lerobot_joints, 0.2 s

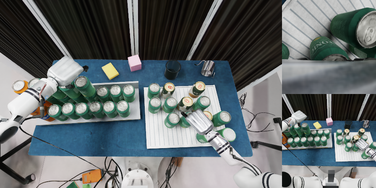R joints 26 -68 0 -94 -96 63 -32, 370 -261 105, 19 19 -96, 66 70 27, 85, tips -28 78 137, -35 147 143, -42 84 99, -60 84 95, -65 80 62. L joints -61 -33 -8 -105 68 28 13, 493 253 299, 11 -9 -99, 78 -61 14, 76, tips 19 80 136, 31 144 144, 34 83 89, 46 79 72, 62 74 65. Camera 198 -12 861, 38 0 -93, 1 -100 0
{"right_j1.pos": 25.7, "right_j2.pos": -68.2, "right_j3.pos": 0.0, "right_j4.pos": -94.2, "right_j5.pos": -95.9, "right_j6.pos": 63.2, "right_j7.pos": -32.3, "right_grip.pos": 84, "right_thumb_x.pos": -28.0, "right_thumb_y.pos": 77.6, "right_thumb_z.pos": 136.9, "right_index_x.pos": -35.0, "right_index_y.pos": 147.2, "right_index_z.pos": 142.9, "right_middle_x.pos": -41.6, "right_middle_y.pos": 83.7, "right_middle_z.pos": 99.4, "right_ring_x.pos": -60.0, "right_ring_y.pos": 83.9, "right_ring_z.pos": 95.0, "right_little_x.pos": -65.0, "right_little_y.pos": 79.8, "right_little_z.pos": 62.4, "left_j1.pos": -60.9, "left_j2.pos": -32.7, "left_j3.pos": -7.7, "left_j4.pos": -104.5, "left_j5.pos": 68.0, "left_j6.pos": 28.3, "left_j7.pos": 13.4, "left_grip.pos": 76, "left_thumb_x.pos": 18.7, "left_thumb_y.pos": 80.2, "left_thumb_z.pos": 135.6, "left_index_x.pos": 31.1, "left_index_y.pos": 144.0, "left_index_z.pos": 143.6, "left_middle_x.pos": 34.1, "left_middle_y.pos": 82.9, "left_middle_z.pos": 88.9, "left_ring_x.pos": 45.9, "left_ring_y.pos": 78.5, "left_ring_z.pos": 72.1, "left_little_x.pos": 62.2, "left_little_y.pos": 73.5, "left_little_z.pos": 65.5}

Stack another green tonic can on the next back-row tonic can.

{"right_j1.pos": 25.6, "right_j2.pos": -68.6, "right_j3.pos": -0.1, "right_j4.pos": -93.8, "right_j5.pos": -96.2, "right_j6.pos": 63.3, "right_j7.pos": -32.2, "right_grip.pos": 92, "right_thumb_x.pos": -28.0, "right_thumb_y.pos": 77.7, "right_thumb_z.pos": 136.8, "right_index_x.pos": -35.1, "right_index_y.pos": 147.0, "right_index_z.pos": 142.9, "right_middle_x.pos": -41.6, "right_middle_y.pos": 83.7, "right_middle_z.pos": 99.3, "right_ring_x.pos": -59.9, "right_ring_y.pos": 83.9, "right_ring_z.pos": 94.9, "right_little_x.pos": -65.0, "right_little_y.pos": 79.8, "right_little_z.pos": 62.4, "left_j1.pos": -61.1, "left_j2.pos": -31.9, "left_j3.pos": -8.0, "left_j4.pos": -104.6, "left_j5.pos": 68.9, "left_j6.pos": 27.7, "left_j7.pos": 12.5, "left_grip.pos": 83, "left_thumb_x.pos": 18.7, "left_thumb_y.pos": 80.2, "left_thumb_z.pos": 135.6, "left_index_x.pos": 31.2, "left_index_y.pos": 143.6, "left_index_z.pos": 143.6, "left_middle_x.pos": 34.1, "left_middle_y.pos": 82.9, "left_middle_z.pos": 88.9, "left_ring_x.pos": 45.9, "left_ring_y.pos": 78.5, "left_ring_z.pos": 72.1, "left_little_x.pos": 62.2, "left_little_y.pos": 73.5, "left_little_z.pos": 65.5}
